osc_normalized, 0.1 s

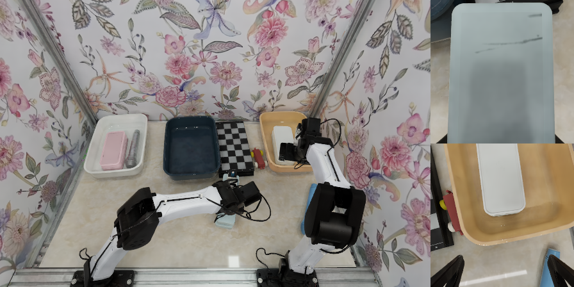R 409 -384 154, 48 -9 -87, -19 -98 -1, 93. L 260 -117 71, 50 -3 -86, -14 -99 -4, 65. Camera -138 -58 888, 64 -1 -77, -1 -100 1

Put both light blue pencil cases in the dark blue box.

[0.000, 0.000, 0.000, 0.000, 0.000, 0.000, -1.00, -0.003, -0.001, -0.005, 0.000, 0.000, 0.000, 0.49]
